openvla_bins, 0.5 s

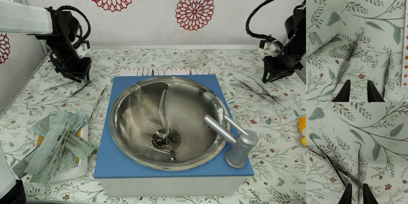R 412 -82 668, -3 52 85, 98 -14 12, 18. L -252 -79 678, 6 49 87, 99 9 -11, 25. Camera 486, -2 -70 -72

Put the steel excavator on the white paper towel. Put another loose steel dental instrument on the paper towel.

130 133 132 128 128 128 46 141 137 118 130 128 128 88
